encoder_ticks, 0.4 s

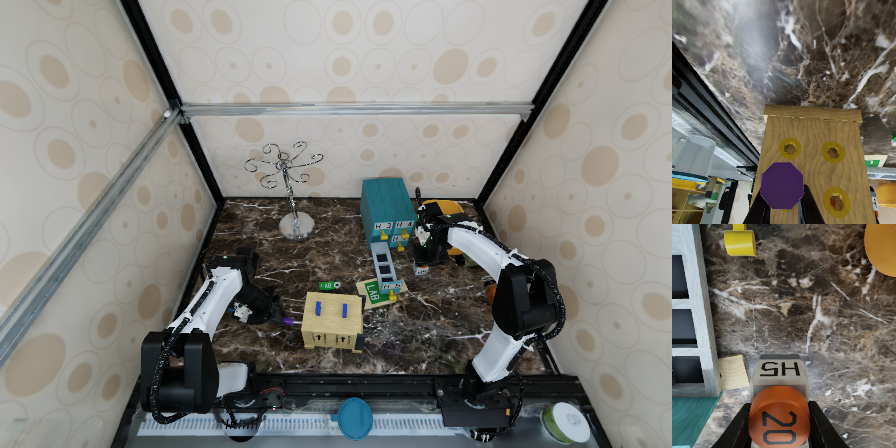R joints 15 102 80 -59 2 10, 353 -218 107, 16 0 -99, 9 -100 1, 36. L joints -2 74 50 -74 31 -85, 161 217 119, -13 -51 -85, 99 -9 -10, 17. Camera -137 68 883, 65 0 -76, 0 -100 1
2217,3207,2959,1379,2075,2158,36,2028,2894,2615,1203,2395,1079,17

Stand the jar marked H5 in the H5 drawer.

2337,3231,3040,1328,2124,2297,25,2028,2894,2615,1203,2395,1079,0
